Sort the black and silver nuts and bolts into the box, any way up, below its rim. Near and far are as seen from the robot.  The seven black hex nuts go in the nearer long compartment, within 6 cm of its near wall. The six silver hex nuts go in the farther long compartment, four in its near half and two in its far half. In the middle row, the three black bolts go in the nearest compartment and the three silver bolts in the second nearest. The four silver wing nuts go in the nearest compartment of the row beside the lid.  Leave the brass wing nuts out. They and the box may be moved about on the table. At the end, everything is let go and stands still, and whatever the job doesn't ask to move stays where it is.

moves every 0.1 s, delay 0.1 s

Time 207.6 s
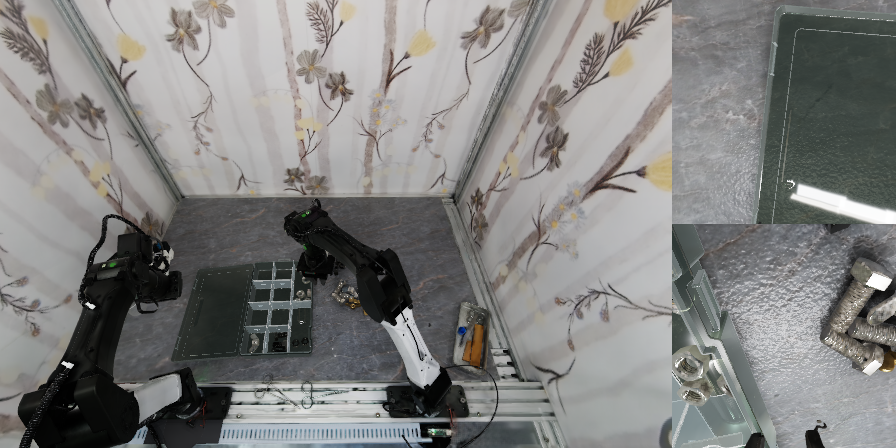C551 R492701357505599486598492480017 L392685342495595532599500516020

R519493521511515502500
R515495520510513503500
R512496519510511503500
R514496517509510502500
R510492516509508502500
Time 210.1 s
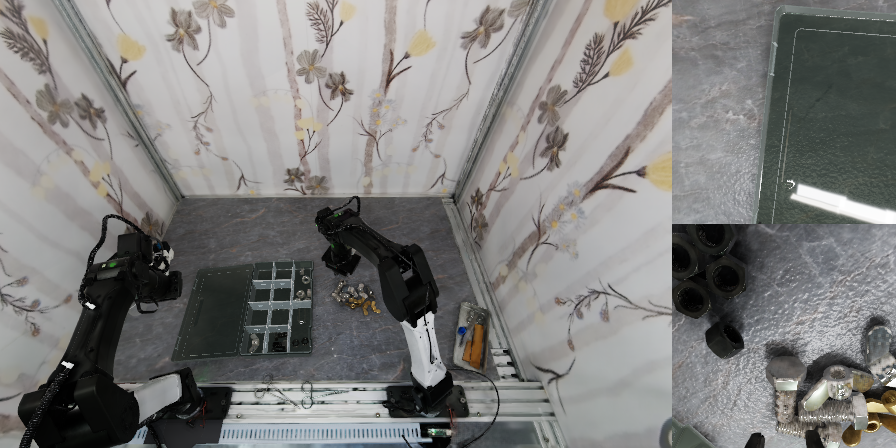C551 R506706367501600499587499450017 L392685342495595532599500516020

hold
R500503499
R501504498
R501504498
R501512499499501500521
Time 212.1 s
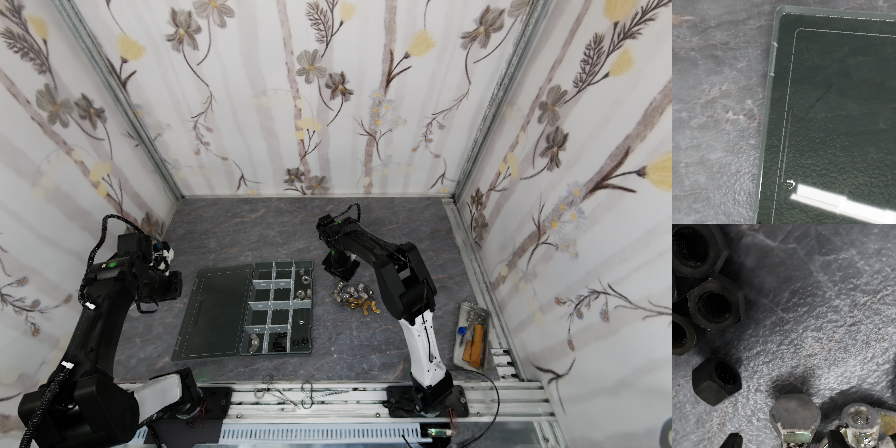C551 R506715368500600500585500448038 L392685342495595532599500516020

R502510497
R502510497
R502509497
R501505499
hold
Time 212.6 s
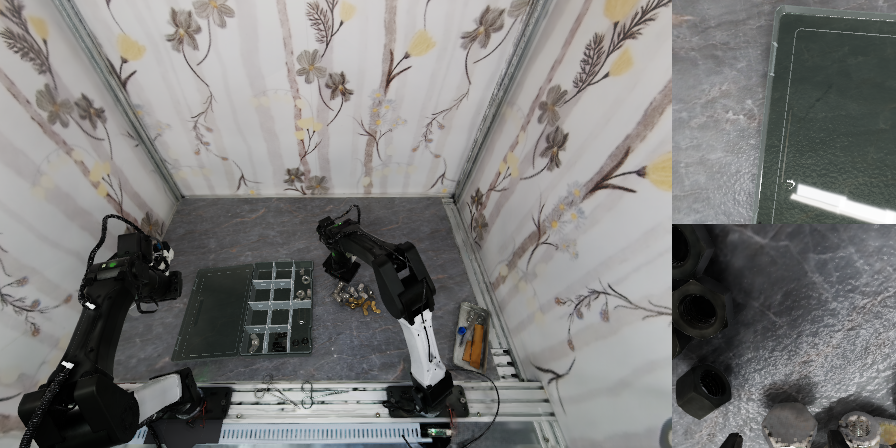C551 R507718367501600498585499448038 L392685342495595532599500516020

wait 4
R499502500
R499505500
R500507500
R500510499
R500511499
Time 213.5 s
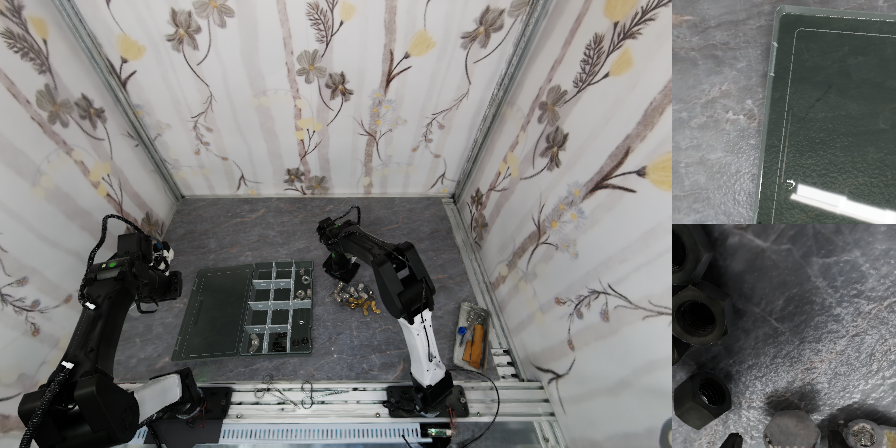C551 R507719367500600499585499447038 L392685342495595532599500516020

R500510499
R500507499
R500504499
R500502499
R500502499
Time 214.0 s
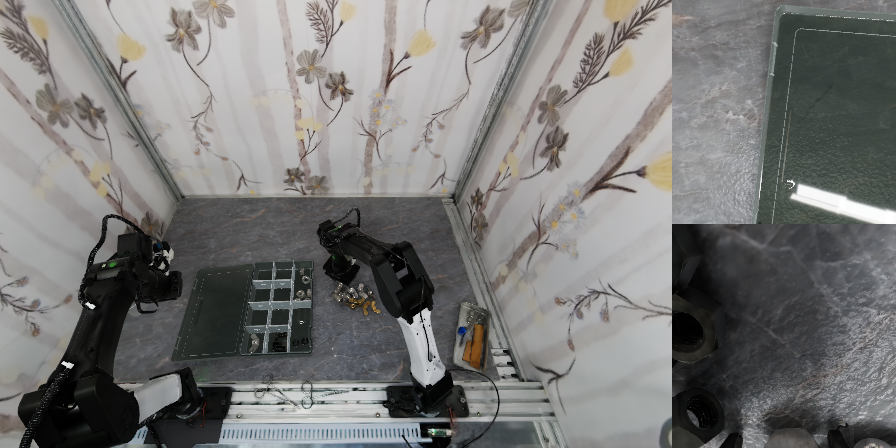C551 R506722367500600499585499447038 L392685342495595532599500516020

R500502499
R500502499
R500502499
R500501498
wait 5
R500500499499500500462
R500500499499500500462
R500499500500500500473
R500499500500500500473
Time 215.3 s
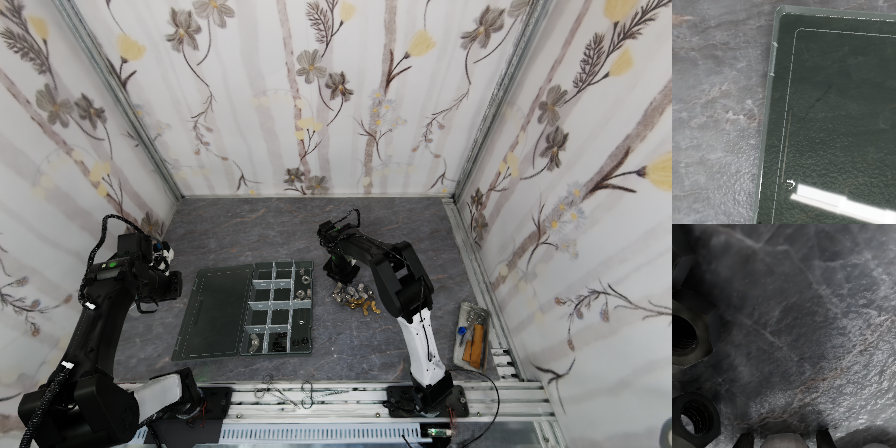C551 R507722367501600499585499447027 L392685342495595532599500516020

R500499500500500500473
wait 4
R499487500
R499476500
R493463498501498501490
R486454497503497502490
R478452493505494504490
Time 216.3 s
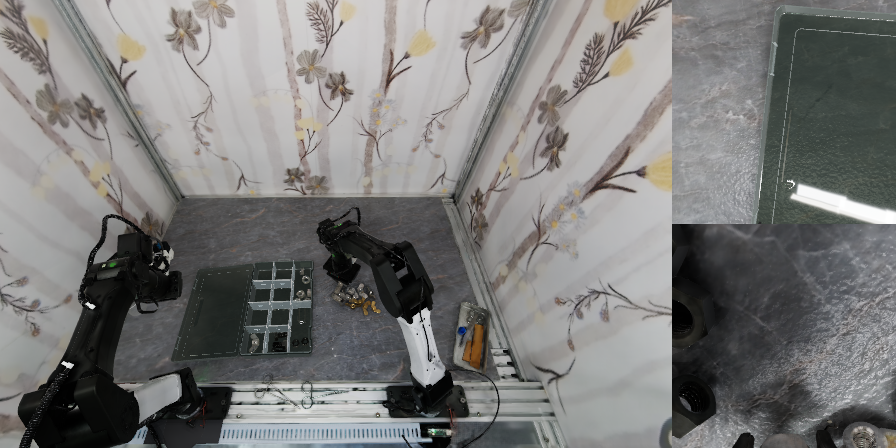C551 R507717367502600496585496448027 L392685342495595532599500516020

R472452487506491505490
R466453483508488506490
R464456483509487506490
R461460483510486507490
R461464484511485507490
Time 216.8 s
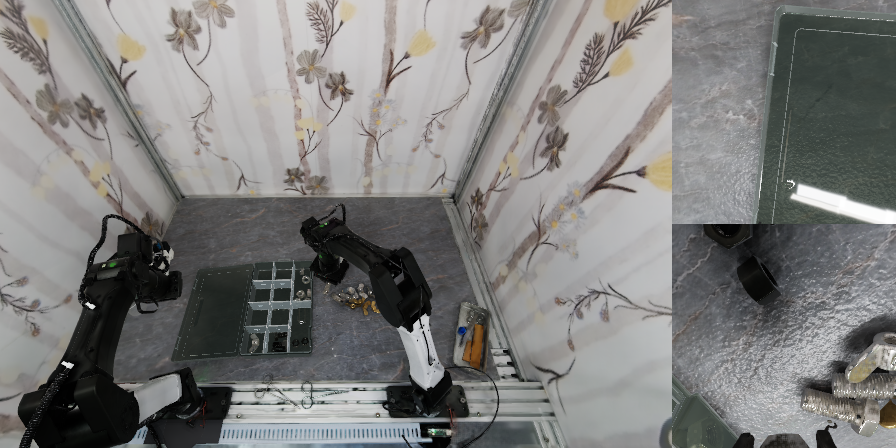C551 R496708360500600499591500458027 L392685342495595532599500516020

R460467485512485508490
R459468487513484508490
R457469489515484509490
R456471490515484509490
R455472491515485509490
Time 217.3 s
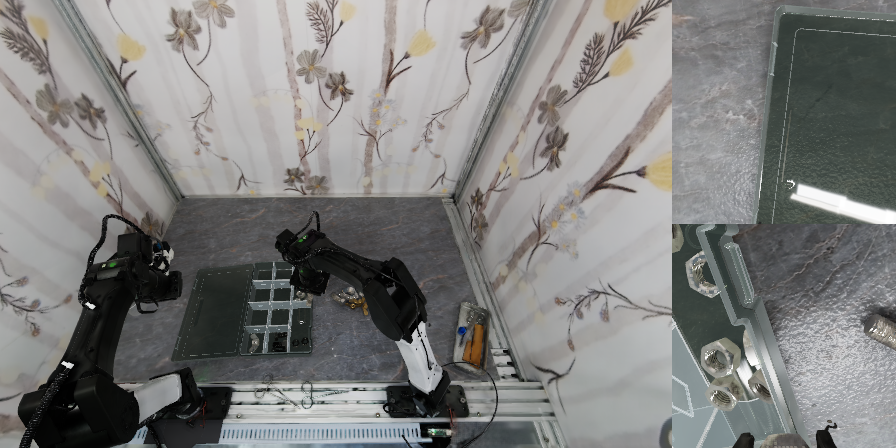C551 R481705349497600505598504479027 L392685342495595532599500516020

R456472492515486509490
R466473499513490509490
R469477500512491508490
R472480501511493507490
R471481501511493507490
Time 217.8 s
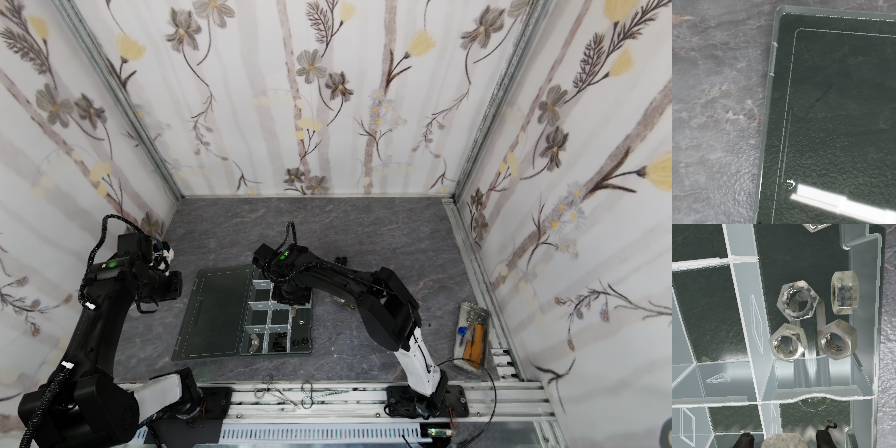C551 R470703343492599513599509493027 L392685342495595532599500516020

R474482503509494507490
R476486502508495506490
R479490504507496505490
R480493504507496505490
R480495503507496505490
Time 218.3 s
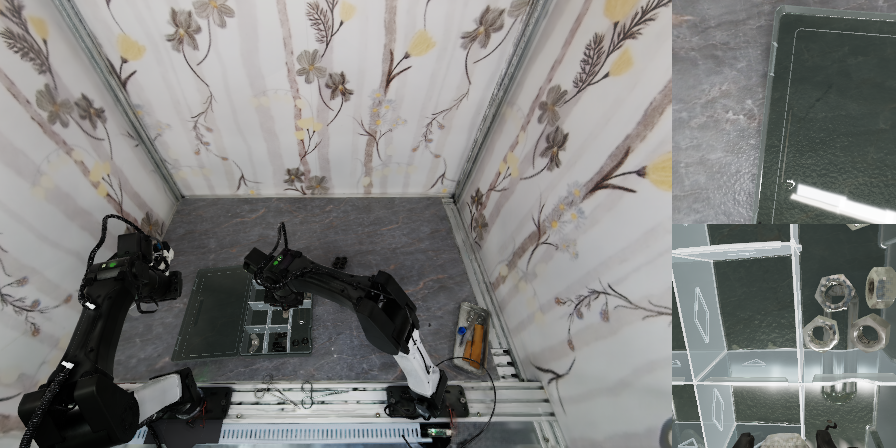C551 R465701341490598516599511498027 L392685342495595532599500516020

R480494503507496505490
R481494503506496505490
R482496503506496504490
R484495504505497504490
R486492505505498504490
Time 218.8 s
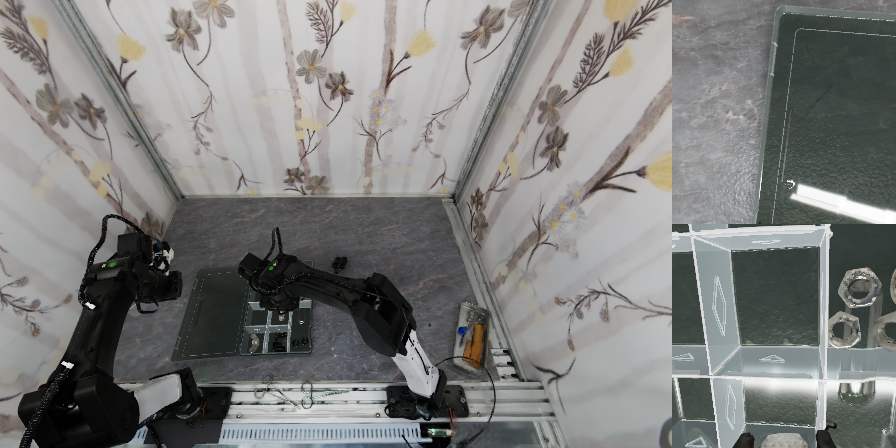C551 R463703340489598518599511501027 L392685342495595532599500516020

R487491507505498505490
R487489507505498505490
R487489507505498505490
R488489507505498505490
R489490506505498504490
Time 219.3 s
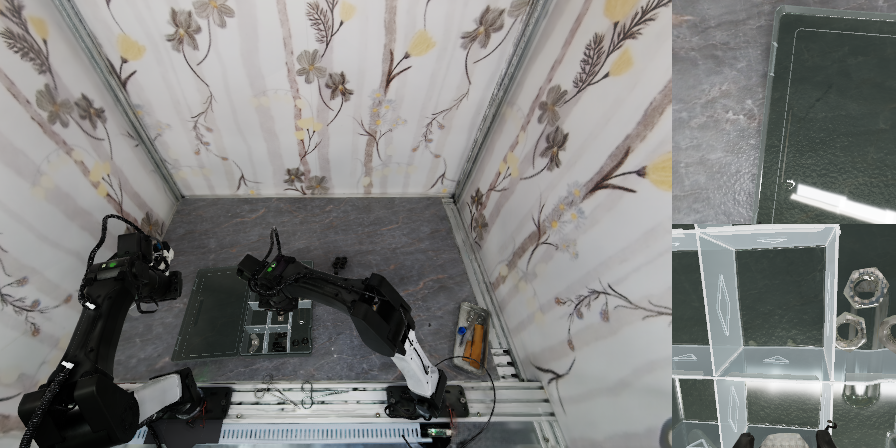C551 R461702340488597519599512502027 L392685342495595532599500516020

R492493504503499503490
R496495502
R498498501
hold
hold
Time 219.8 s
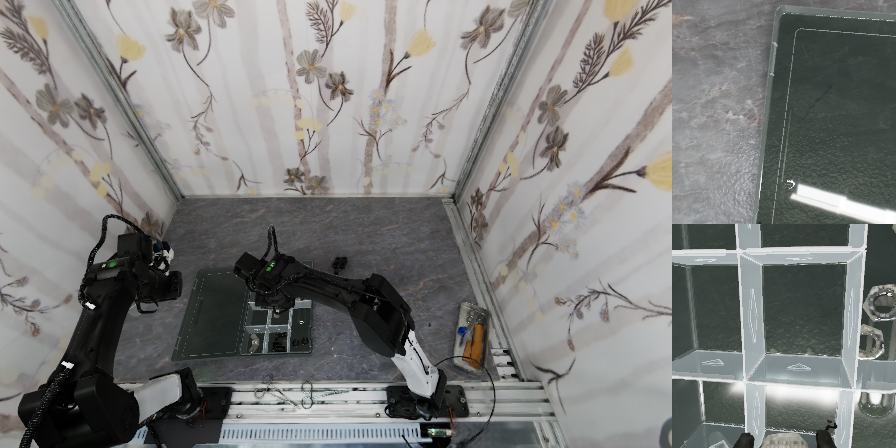C551 R459701341485596522599515503027 L392685342495595532599500516020

hold
R499509499
R497517498
R498524498
R501530497
R503530498
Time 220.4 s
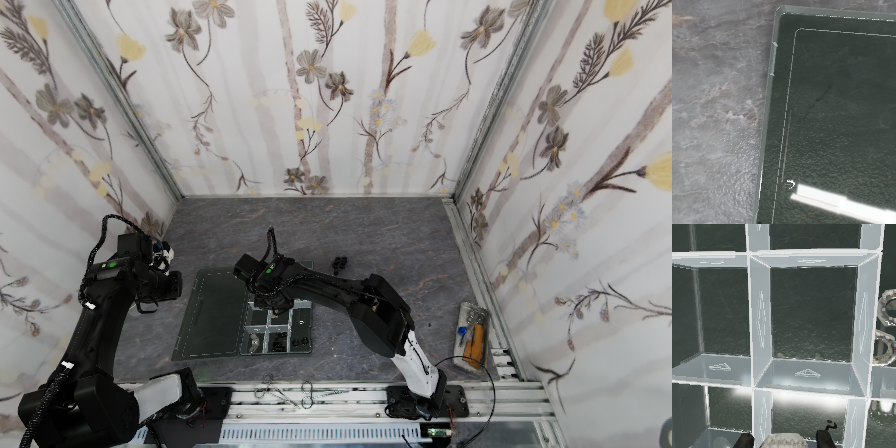C551 R458704341483596522599516504027 L392685342495595532599500516020

R502522498
R501518499
R501516499
R503518498
R504520497
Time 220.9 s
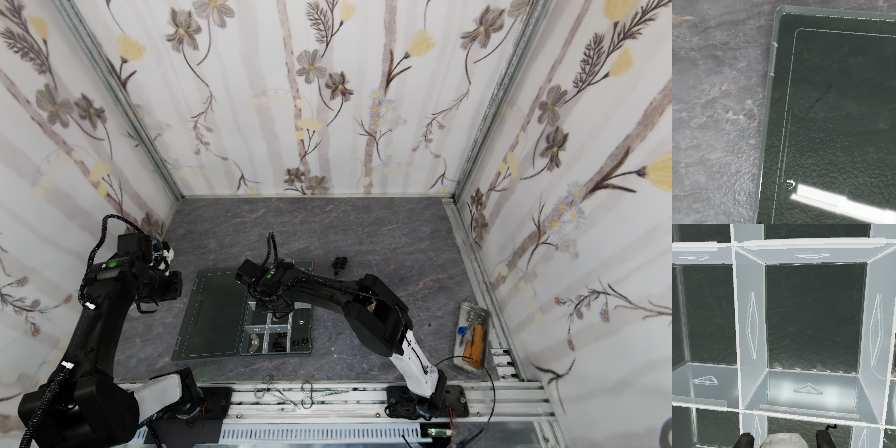C551 R457708342483596523598517504027 L392685342495595532599500516020

R505521497
R505520497
R505516497
R504513497
R504511497
